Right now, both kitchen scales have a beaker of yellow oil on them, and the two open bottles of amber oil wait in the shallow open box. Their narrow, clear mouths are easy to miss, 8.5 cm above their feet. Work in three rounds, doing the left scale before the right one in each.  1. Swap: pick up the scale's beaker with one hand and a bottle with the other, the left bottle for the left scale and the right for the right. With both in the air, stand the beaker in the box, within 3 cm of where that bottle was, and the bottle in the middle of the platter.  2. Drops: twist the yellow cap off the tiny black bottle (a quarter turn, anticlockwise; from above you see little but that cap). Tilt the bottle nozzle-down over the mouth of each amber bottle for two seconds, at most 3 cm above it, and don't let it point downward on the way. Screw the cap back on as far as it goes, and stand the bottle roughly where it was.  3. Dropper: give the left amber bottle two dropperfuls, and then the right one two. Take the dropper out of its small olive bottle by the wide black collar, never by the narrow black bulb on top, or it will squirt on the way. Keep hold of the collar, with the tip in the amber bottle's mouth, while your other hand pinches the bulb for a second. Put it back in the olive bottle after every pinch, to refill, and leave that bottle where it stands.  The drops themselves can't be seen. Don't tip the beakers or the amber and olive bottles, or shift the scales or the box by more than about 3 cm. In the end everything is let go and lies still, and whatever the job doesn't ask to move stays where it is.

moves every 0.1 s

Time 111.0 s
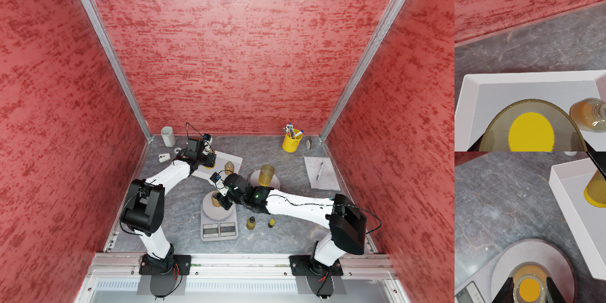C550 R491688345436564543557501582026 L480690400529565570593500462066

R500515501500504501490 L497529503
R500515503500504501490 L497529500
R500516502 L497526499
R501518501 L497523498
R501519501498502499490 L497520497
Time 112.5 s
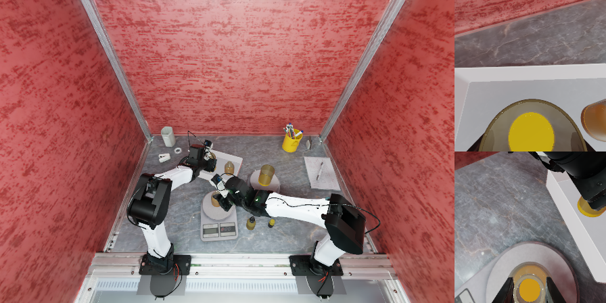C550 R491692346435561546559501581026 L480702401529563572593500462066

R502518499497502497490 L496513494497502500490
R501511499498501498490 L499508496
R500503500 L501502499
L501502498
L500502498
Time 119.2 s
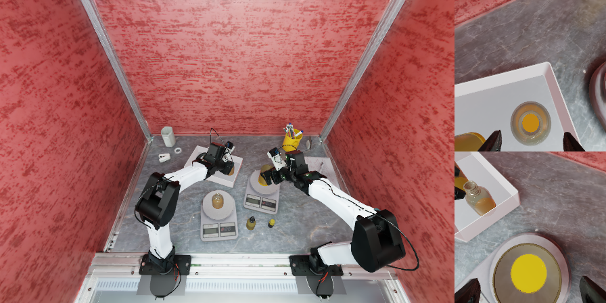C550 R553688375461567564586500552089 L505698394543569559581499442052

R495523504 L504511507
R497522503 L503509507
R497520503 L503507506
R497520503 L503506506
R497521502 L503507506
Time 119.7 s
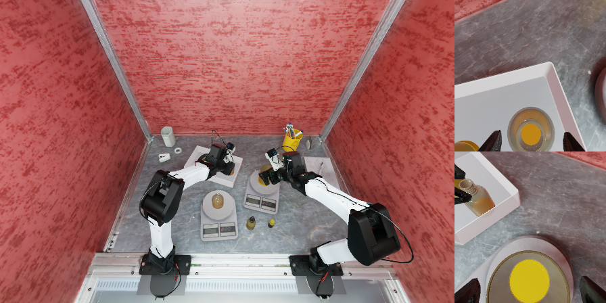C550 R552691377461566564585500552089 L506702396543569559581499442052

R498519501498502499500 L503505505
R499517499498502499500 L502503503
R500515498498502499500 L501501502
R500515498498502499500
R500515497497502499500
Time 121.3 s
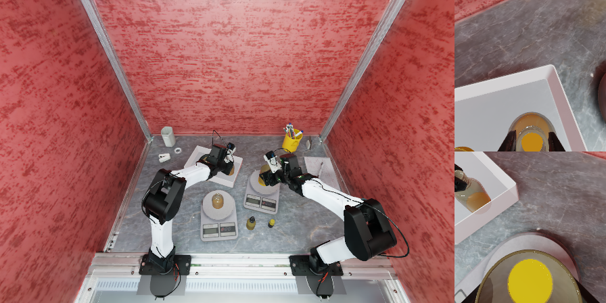C550 R552696377462568563586501551066 L507703397543568559581500442026

R500500500500500500487 L499501500500500500487
R500495500500500500487 L499495499500500500487
R500490500500500500487 L499489499500500500487
R500483500 L499475499
R500477500 L499463499
R500475500 L499459500
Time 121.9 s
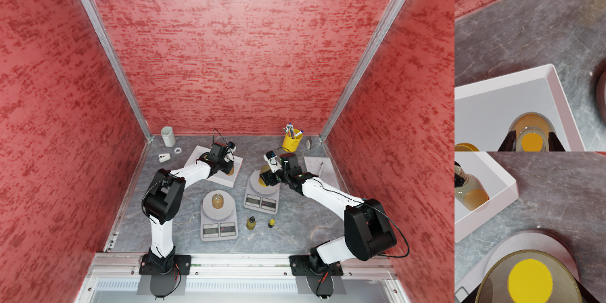C550 R552695377463570561586501550066 L507701397542571557581499442026

R499471501 L499455500
R499469503504499501490 L499455498503500499490
R498466504505499502490 L498456498503500499490
R498466505506499502490 L498459498504500498490
R498468505506499502490 L498463498504500498490
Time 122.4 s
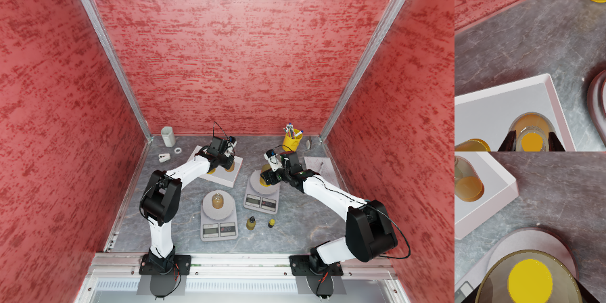C550 R552693376464572560587501550066 L507693397541571557582499442026

R498469505506499502490 L498466498504500498490
R498470505506499502490 L499466499504500498490
R498467505507499502490 L499464499505500498490
R498464505507499502490 L499462499505500497490
R498465505507499502490 L499465499506500497490
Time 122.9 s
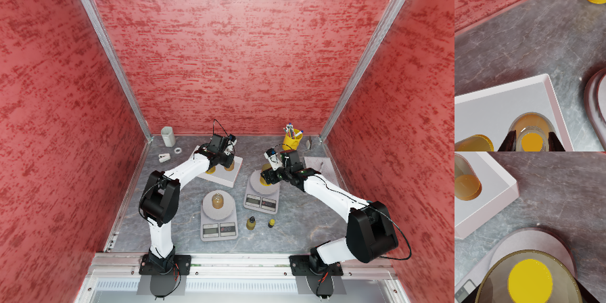C550 R552691376465572559587501550066 L507690396541572556582499442026

R498468506507499502490 L500467500506500497490
R498472505506499502490 L499471500505500497490
R499475504506499502490 L500472500505500497490
R498474505506499502490 L500472500506500497490
R498474505507499502490 L499473501506500497490
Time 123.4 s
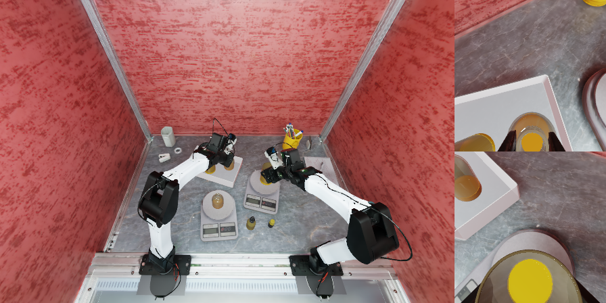C550 R552688376464572560587501550066 L507688396541572556582499442026

R498476505506500502490 L500475501505500497490
R499484503505500502490 L500482501504500498490
R500494502 L500492501
hold
R500503501 L500504500
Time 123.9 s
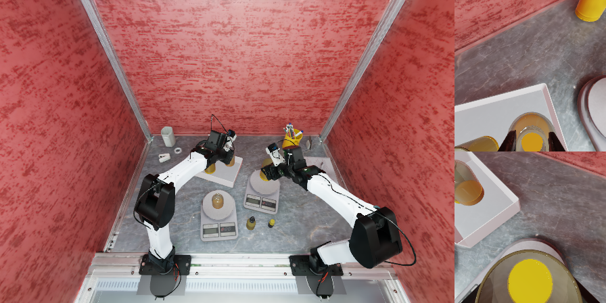C550 R552683377463568563587500550066 L507681397543568560582499442026

R499503501 L500504500
R499503501 L500504500
R499503501 L500504500
R500503501 L500504500
R500503500 L500504500
R500504499 L500504500
R500504499 L500504500
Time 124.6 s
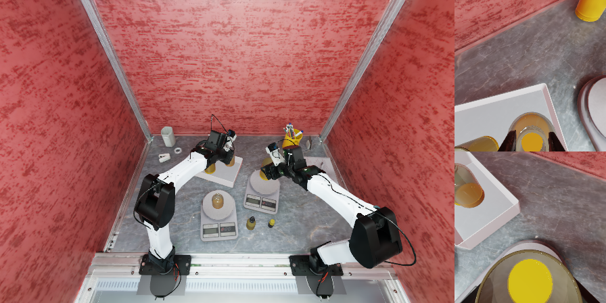C550 R551682378463567564587500550066 L507681397543568560582499442026

R500504499 L500504500
R487503505498499499490 L492495493499499501490
R473500511 L483485486499498501490
R461496517499498499490 L476477479
R468490516 L479475480500498500490
R471487517 L475476484
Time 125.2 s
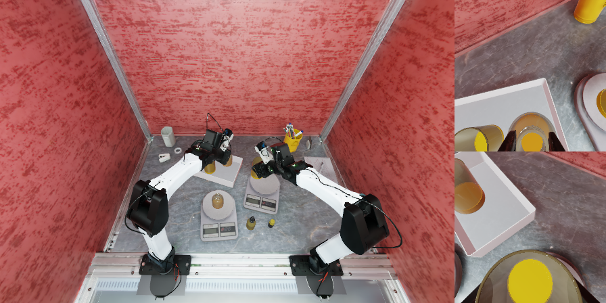C550 R540684381459568561583500555066 L503674392542567561582500443026

R471489518501503500490 L473483486499497501490
R465491521 L470488485497497502490
R472495515 L476492486496498502490
R473497514498503500490 L477494492497499501490
R473498516498503499490 L476497498
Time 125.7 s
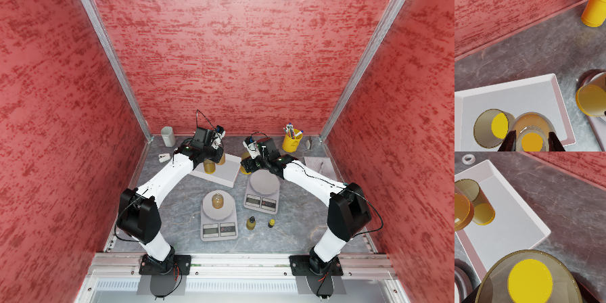C550 R527682387458568561583500556066 L494669390539567563585500447026

R466498520499503499490 L472498503498500501490
R472499514 L478497501
R473502512 L480496504499501501490
R473504514498503499490 L481495507
R469504518498503499490 L478494511
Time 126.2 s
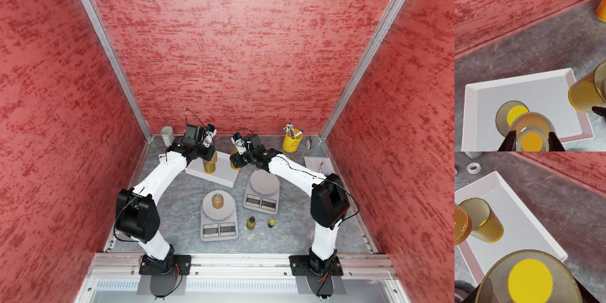C550 R513683394458567561582500557066 L483670393536569563587500450026

R470514516 L480494513500501499490
R475523512498502499490 L485498512
R487532508498503498490 L494503506498503500490
R494531507500503499490 L498503503498503500490
R498525507502503500490 L501501501499503500490
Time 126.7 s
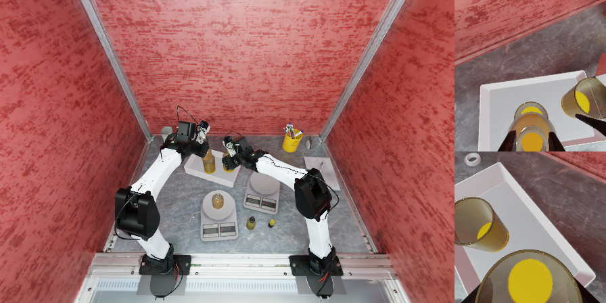C550 R505694396458570558581500558066 L478669396535568564587501452026

R499515505502503501490 L502500501499503499490
R499515505502503501490 L502500501499503499490
R499515505501503501490
R499517504501503500490
R500517503500503500490
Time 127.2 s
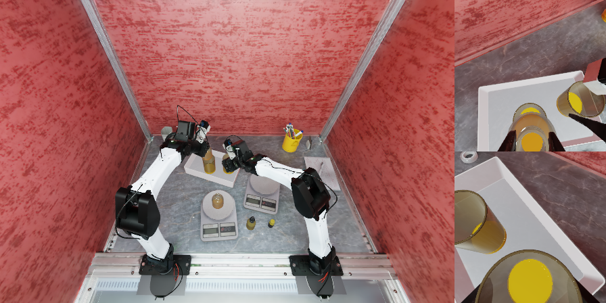C550 R505699397458569559582500558066 L478668397537568563586500450026

R500516503500503499490
R500514502
R500514503
R500515502
R500514501
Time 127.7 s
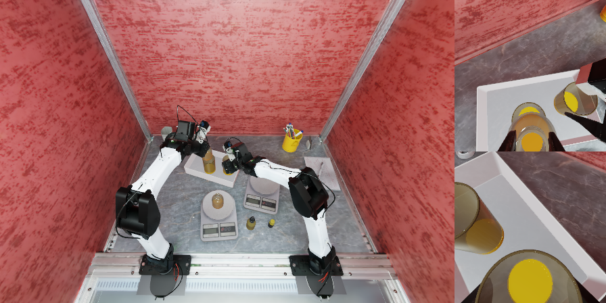C550 R505702398458568559582500558066 L478669397537569562586499449026

R501511501
R501508501
R501505501
R501506501
R501506501
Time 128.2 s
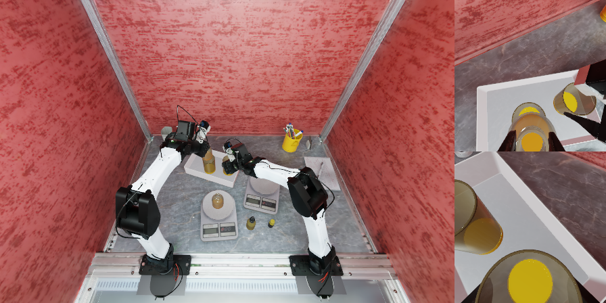C550 R505703398458568560582500557066 L478669397537569562586499449026

R501506500
R501505500
R501502500
hold
hold
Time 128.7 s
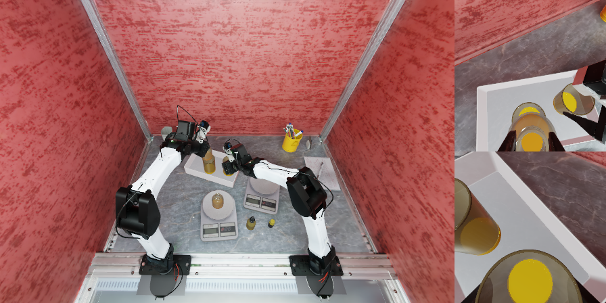C550 R505704398460569560583500556066 L478669397537569562586499449026

R500501500500500500524
R500501500500500500524
R504488494500500500518
R508477488
R510470485
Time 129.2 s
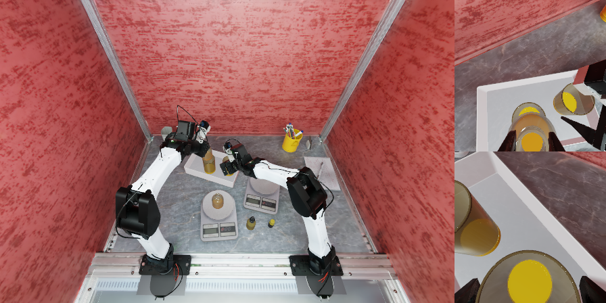C550 R505703398460568561583500555089 L478669397537569562586499449026

R517458482 L505500499
R522451480499501500500 L511500497
R523459480 L512500497500501500490
R530472480498502499500 L524501493500502500490
R539485479497502498500 L536501489
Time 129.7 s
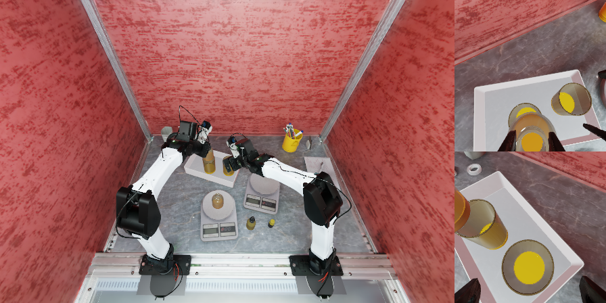C550 R510689392459566563584500555089 L481669396538569562585500448026

R548492478496503497500 L546502486500503500490
R539489484497503498500 L536501490
R536484485 L533502492501501499490
R537484483499501500500 L533501493
R545487480498502499500 L540500491502500499490
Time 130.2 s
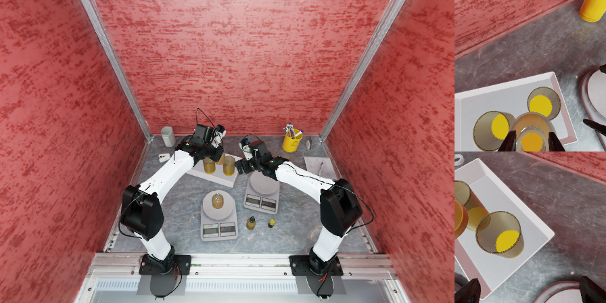C550 R526687388464568564587500549089 L497670390541569559583500444026

R536487483 L535500492
R535488483499500500500 L535500492501501499490
R536491482499499500500 L535500494502500499490
R544493481498500499500 L540501493502500499490
R534490485 L534501492
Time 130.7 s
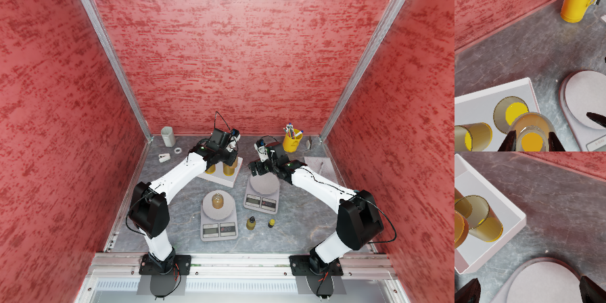C550 R542684384468568566590500543089 L512672386544570557579499439026

R532490486499499499500 L534503492502501499490
R535494484498498499500 L534503494
R544498483497499499500 L540505494502500499490
R534497485 L534503494
R531496486498498500500 L533505493502501499490
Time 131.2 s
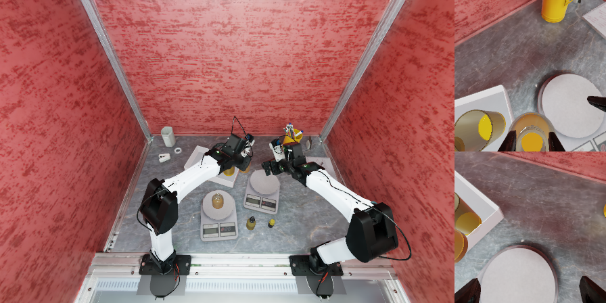C550 R557681383472567569592499539089 L526675382546570554577499436026

R532498486498498500500 L533506494502500499490
R540500485497498500500 L539508494503501499490
R533499486498498500500 L534507493
R530498487498497500500 L533509493502501499490
R530499487498497500500 L534509494502500498490
